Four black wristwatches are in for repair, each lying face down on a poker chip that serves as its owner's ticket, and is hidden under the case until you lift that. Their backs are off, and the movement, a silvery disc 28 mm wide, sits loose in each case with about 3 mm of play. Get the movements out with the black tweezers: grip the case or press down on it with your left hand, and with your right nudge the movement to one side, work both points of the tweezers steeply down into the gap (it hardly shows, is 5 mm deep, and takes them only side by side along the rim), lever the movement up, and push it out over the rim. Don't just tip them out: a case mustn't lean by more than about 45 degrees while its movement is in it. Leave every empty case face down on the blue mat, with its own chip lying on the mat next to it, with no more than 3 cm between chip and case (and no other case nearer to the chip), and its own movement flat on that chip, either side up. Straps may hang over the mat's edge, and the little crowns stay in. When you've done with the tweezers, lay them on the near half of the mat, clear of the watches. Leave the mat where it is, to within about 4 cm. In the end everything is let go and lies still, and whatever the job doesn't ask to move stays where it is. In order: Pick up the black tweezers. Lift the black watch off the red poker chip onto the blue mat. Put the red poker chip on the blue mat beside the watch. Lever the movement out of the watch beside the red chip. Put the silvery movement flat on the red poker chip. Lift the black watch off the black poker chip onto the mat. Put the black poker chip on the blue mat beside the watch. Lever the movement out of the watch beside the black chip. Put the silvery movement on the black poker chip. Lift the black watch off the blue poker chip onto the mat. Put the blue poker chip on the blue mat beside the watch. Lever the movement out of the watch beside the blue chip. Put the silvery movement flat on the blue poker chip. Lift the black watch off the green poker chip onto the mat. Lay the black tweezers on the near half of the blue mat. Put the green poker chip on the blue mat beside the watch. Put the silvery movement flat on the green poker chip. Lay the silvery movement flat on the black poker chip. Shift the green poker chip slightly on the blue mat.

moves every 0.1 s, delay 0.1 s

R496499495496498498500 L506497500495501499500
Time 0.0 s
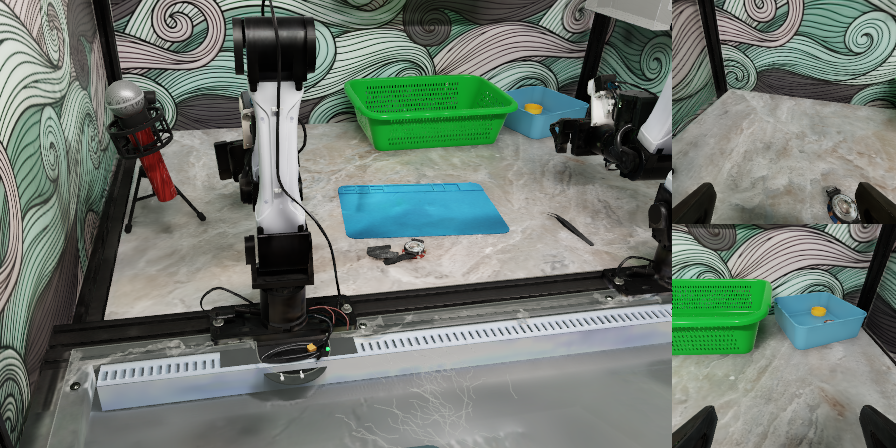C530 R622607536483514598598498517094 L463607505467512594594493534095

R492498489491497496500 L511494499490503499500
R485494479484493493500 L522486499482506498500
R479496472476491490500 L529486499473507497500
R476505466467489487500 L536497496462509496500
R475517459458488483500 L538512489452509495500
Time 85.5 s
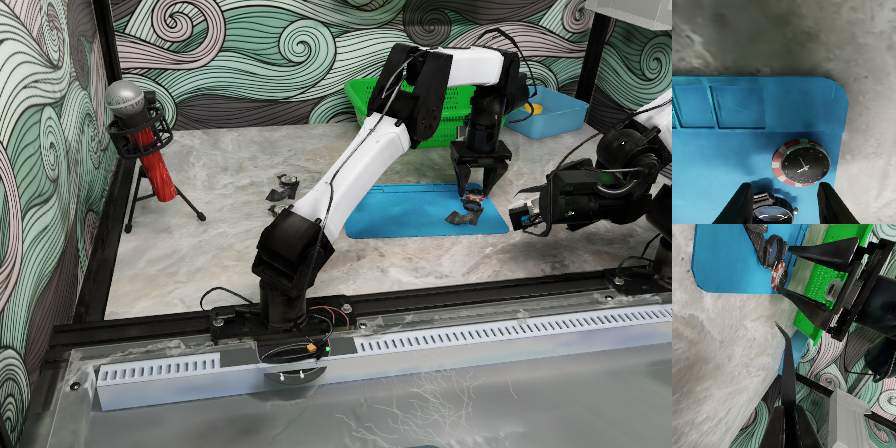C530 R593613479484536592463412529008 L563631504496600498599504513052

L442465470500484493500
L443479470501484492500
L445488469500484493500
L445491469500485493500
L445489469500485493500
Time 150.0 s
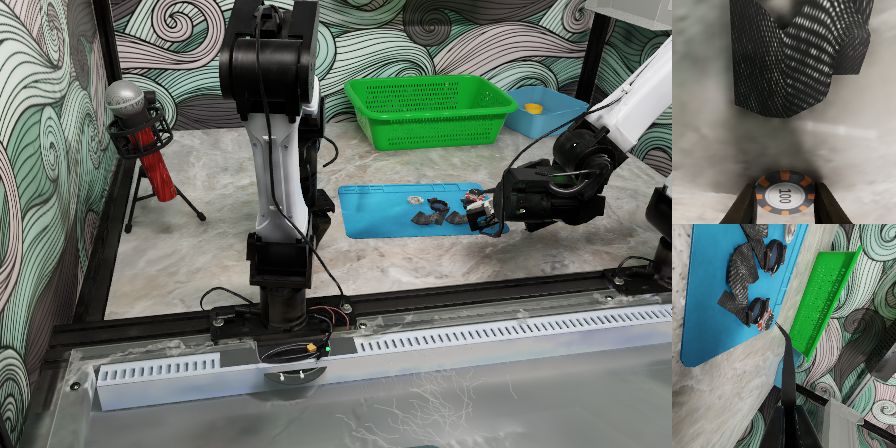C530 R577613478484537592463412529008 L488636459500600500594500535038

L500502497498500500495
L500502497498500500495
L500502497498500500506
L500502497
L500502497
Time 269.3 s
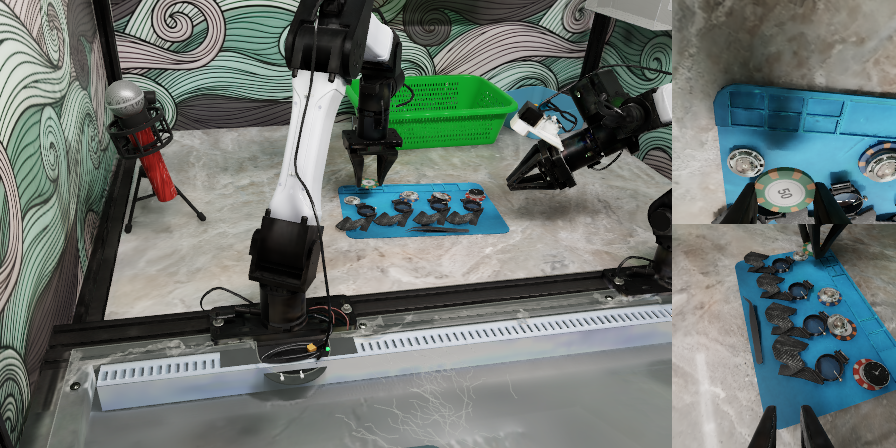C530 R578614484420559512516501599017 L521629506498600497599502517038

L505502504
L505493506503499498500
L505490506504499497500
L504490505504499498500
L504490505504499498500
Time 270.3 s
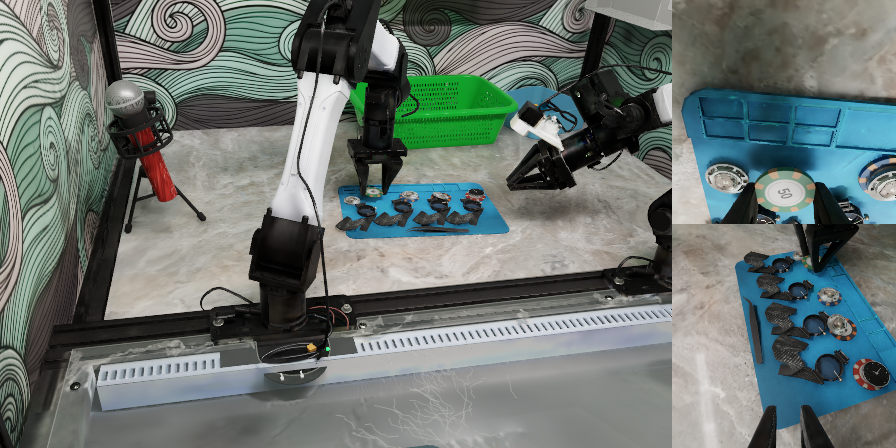C530 R578614484420559512516501599017 L521632507498600497598503518038

L502494502
L501497501
hold
hold
hold
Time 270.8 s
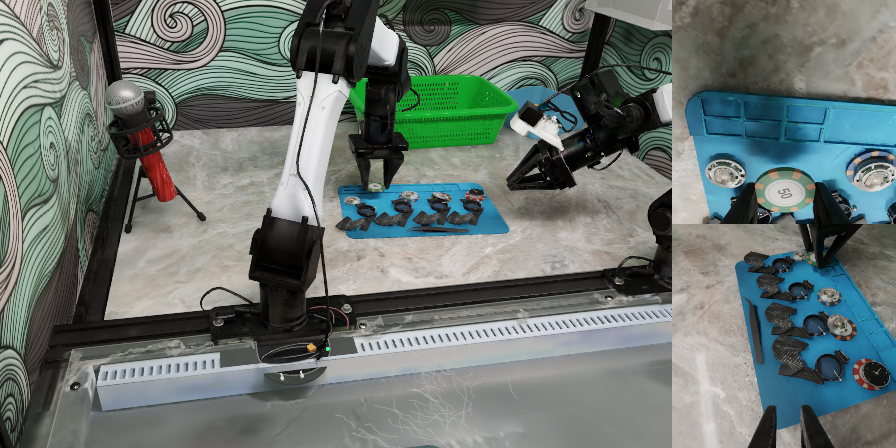C530 R578614484420559512516501599017 L522630507500600498598501518038

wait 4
L499507497
L498513495
L498518495
L498520496
L500514500
L501510502
L501508501
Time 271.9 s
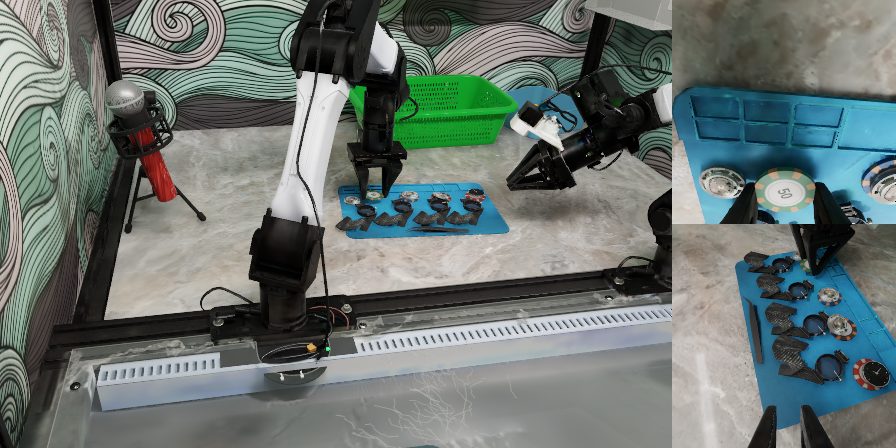C530 R578614484420559512516501599017 L521633506499600498598501518038

L500508500
L499508499500500501514
L499508498500500501510
L499507498500500501505
L498505499
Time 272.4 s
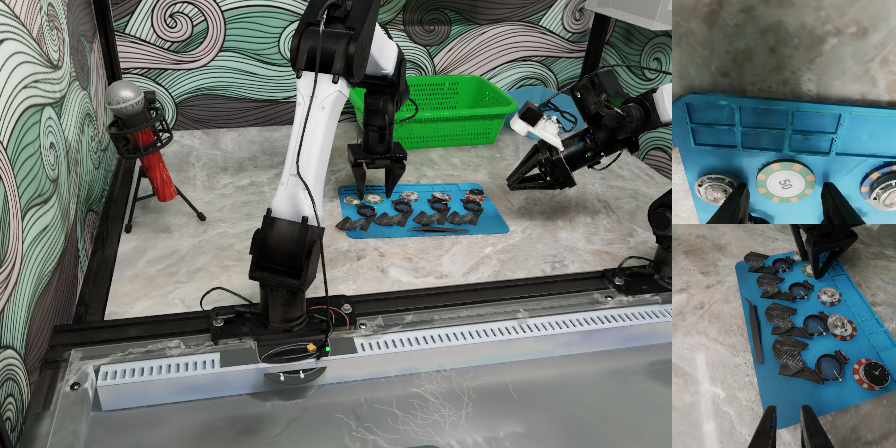C530 R578614484420559512516501599017 L521635506500600498598501518048

L499502501
hold
hold
L499496499
L499491499
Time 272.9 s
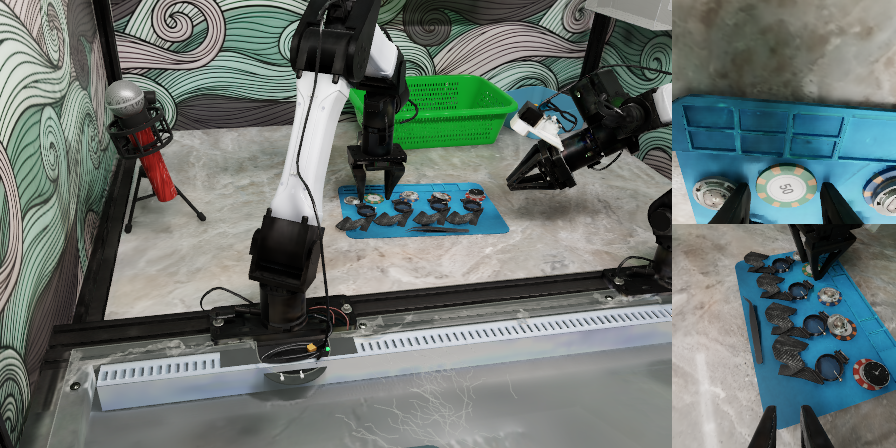C530 R578614484420559512516501599017 L521635506499600499598501518048

L499485499
L499480499
L500477501500495500500
L499476502501490500500
L496474500501480500500
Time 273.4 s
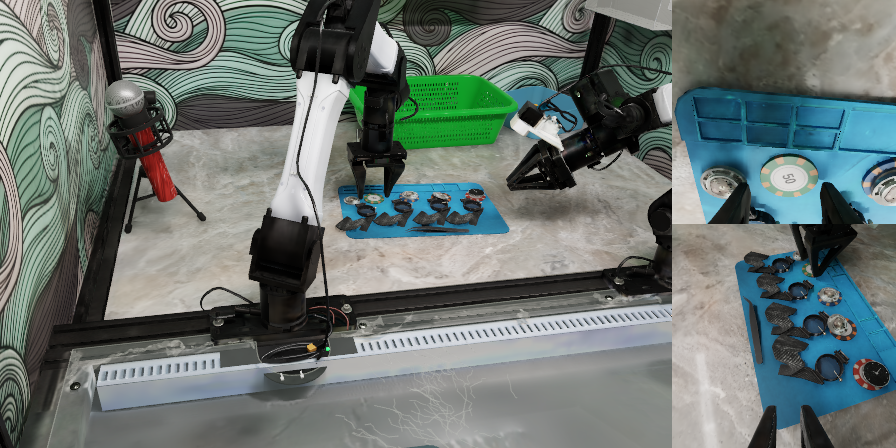C530 R578614484420559512516501599017 L521632506499600498598502521048

L493472499501473500500
L488475497501466500500
L482478497501461499500
L476484496501459500500
L473491493500458500500
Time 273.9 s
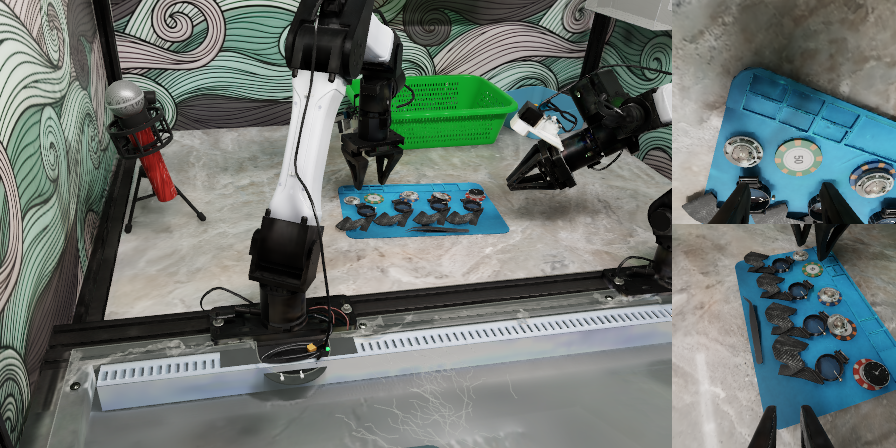C530 R578614484420559512516501599017 L517626506499600499584501555048

L476495491499463500500
L480496493500467500500
L489495497501478499500
L495493500502487499500
L499493501502493499500
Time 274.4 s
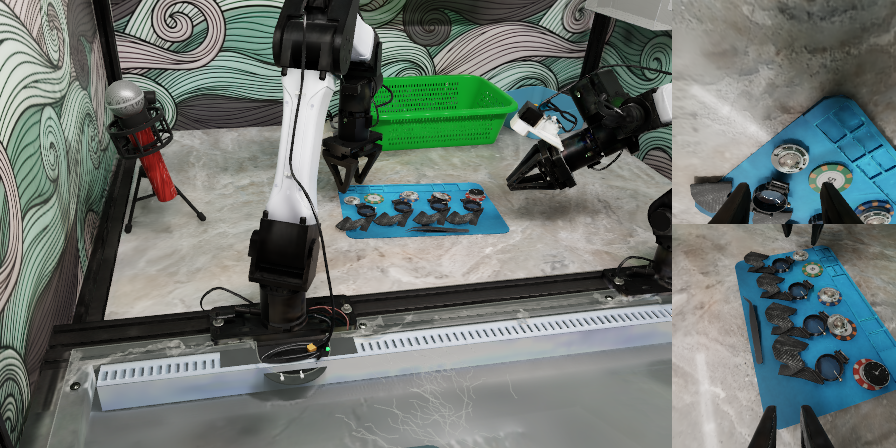C530 R578614484420559512516501599017 L510627504499600497560503580048

L499493501502496499500
L499493500501497499500
L499493499
L499494499
L499496499
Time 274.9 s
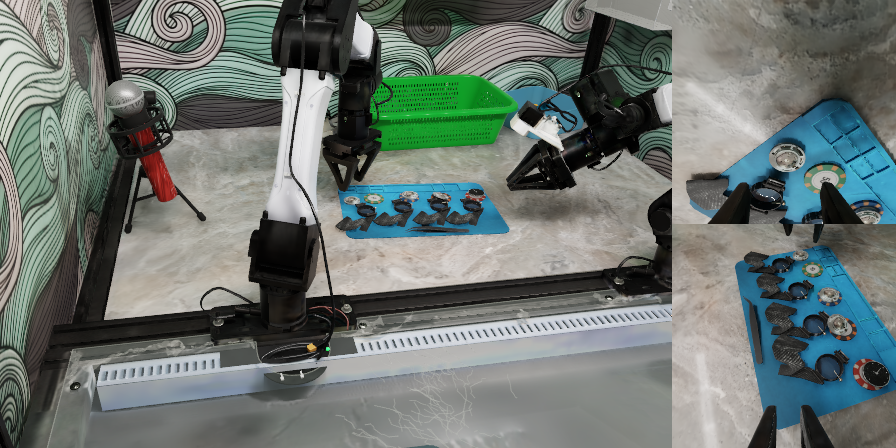C530 R578614484420559512516501599017 L510626504499600499557501582048

L500499498
L500500498
L500500498
hold
hold
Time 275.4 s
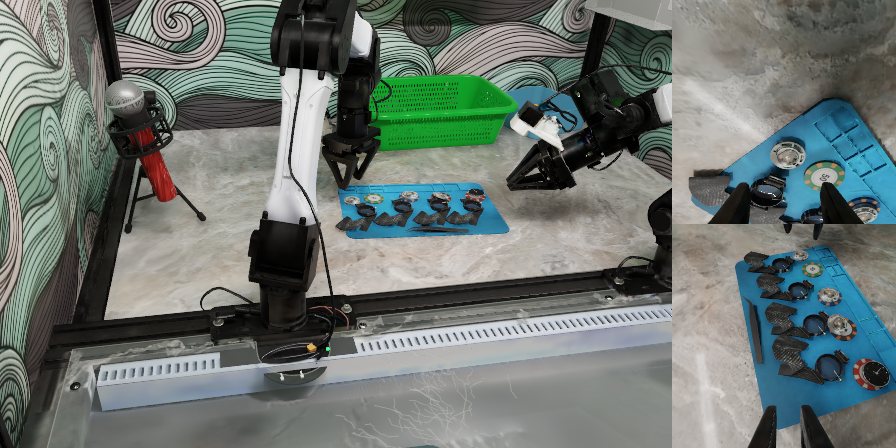C530 R578614484420559512516501599017 L510625504500600498557502582048

hold
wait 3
L502507500501497500500
L504514500501494500500
L504523499500493500500
L505529500500492500500
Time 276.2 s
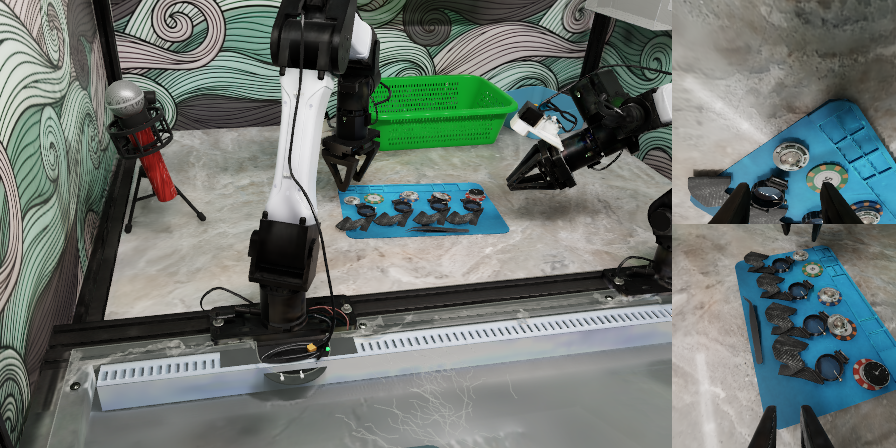C530 R578614484420559512516501599017 L510627503500600498554502584048

L505529502501495500500
L504530502500497500500
L504524502
L504519502
L504514501
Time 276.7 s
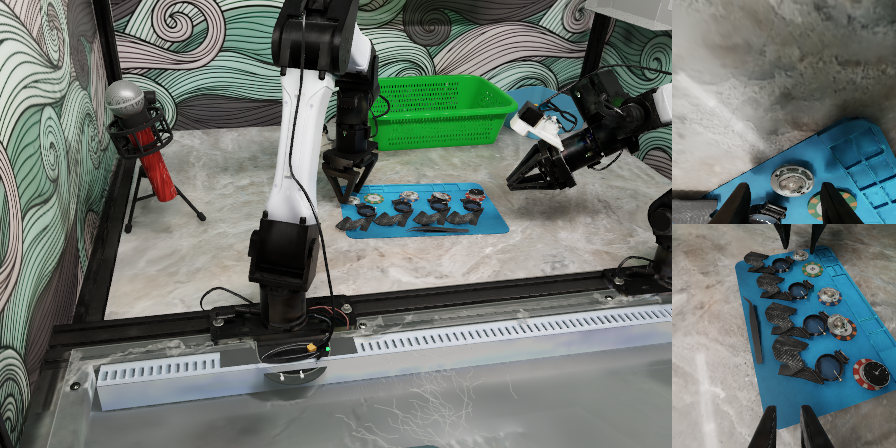C530 R578614484420559512516501599017 L510632504500600499550501587048

L503513499
L503513498
L503513498
L503512497
L502508498
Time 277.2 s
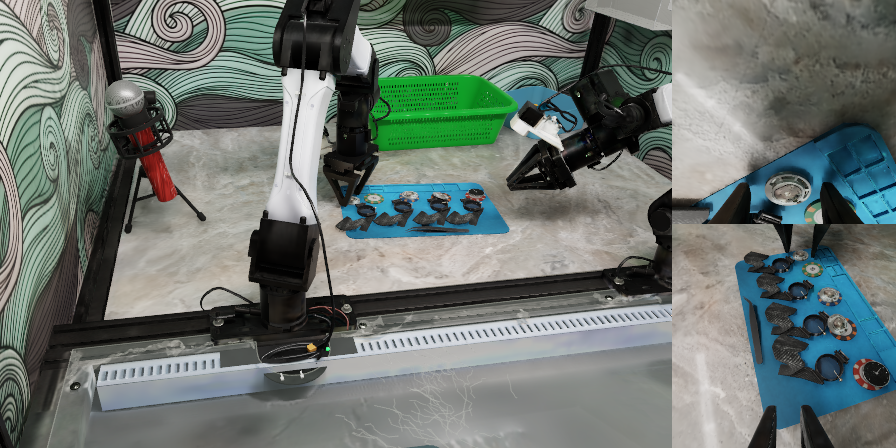C530 R578614484420559512516501599017 L510635504500600498549501587048

L501503499
hold
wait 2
L501501500500500500495
L501501500500500500495
L500501499500500501492
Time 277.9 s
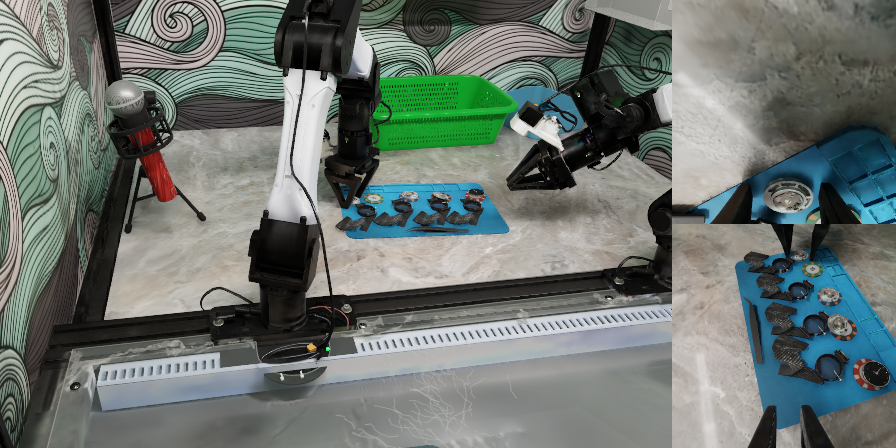C530 R578614484420559512516501599017 L511635504500600499549501587045

L499501498499500501492
L499501497499500501492
L498501497499500501492
L498501497499500501492
L498501497499500501492
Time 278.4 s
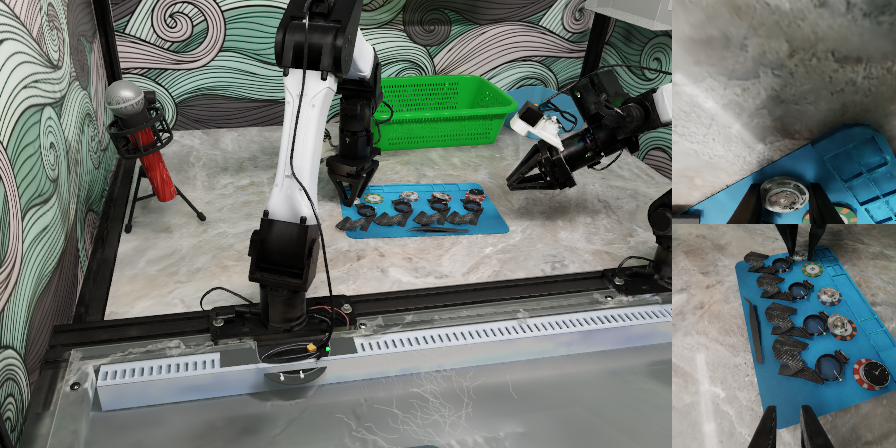C530 R578614484420559512516501599017 L511636504500600500550500587029

L498500497499500501492
L498500497499500501492
L498500497499500501495
L498500497499500501495
L498500497499500501506
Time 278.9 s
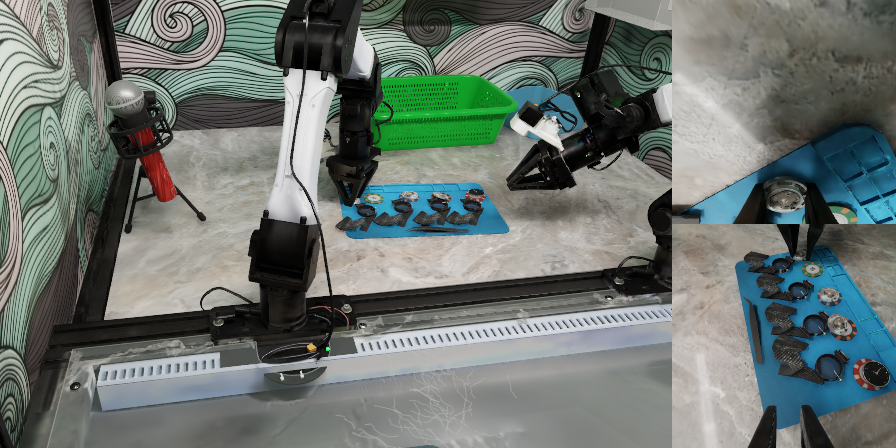C530 R578614484420559512516501599017 L511636504500600500550500587027

L498500497
L498500497
L498500497
L498500497
L498500497
L498500497
L498500497
L498496498
L498492498
L498488498
L498484498
L498480499
L499477502
L509474510
L518473515505500499500
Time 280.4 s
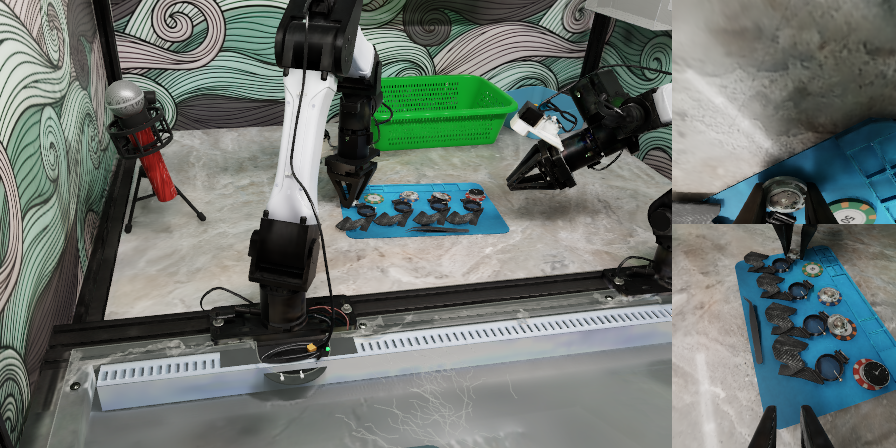C530 R578614484420559512516501599017 L511634501498600494549506587027

L531478520505500498500
L538486520504499499500
L527493515502498499500
L514494510502498499500
L503490508503497499500
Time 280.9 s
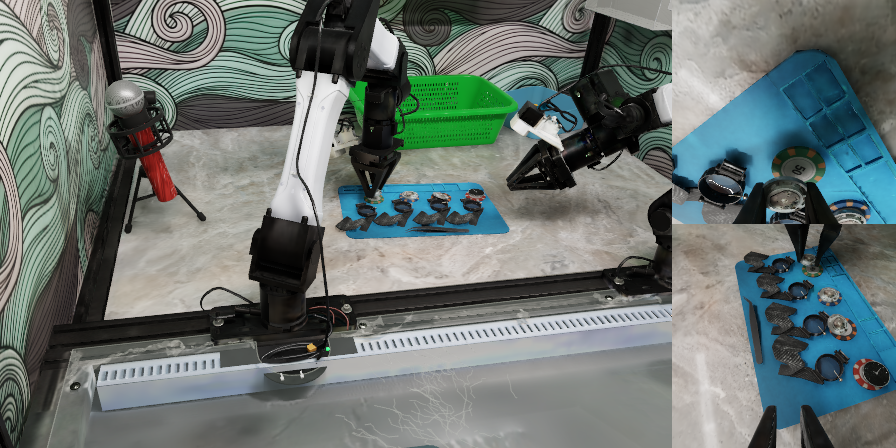C530 R578614484420559512516501599017 L522632504498600495552505585027

L500488510503497498500
L500489511504498498500
L500488511504498498500
L500490511504499498500
L500492508503499499500
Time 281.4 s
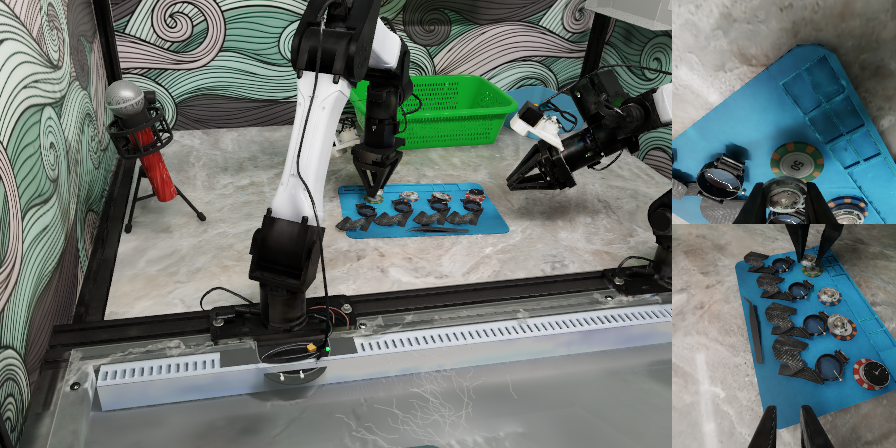C530 R578614484420559512516501599017 L522630506499600497550504587027

L501495504
L501497501
L501498500
L501498500
L501498500
L500498500
L501498500
L501498500
L500498500
L500498500
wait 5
